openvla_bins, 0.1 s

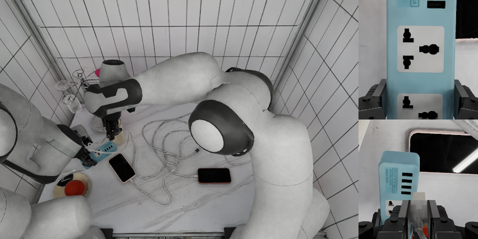R -293 67 862, -23 78 58, 69 55 -47, 14. L -396 176 910, 21 49 85, 62 60 -50, 47. Camera 892, -1 -63 -78

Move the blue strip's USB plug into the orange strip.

137 126 128 128 125 124 1 128 128 128 128 128 128 23
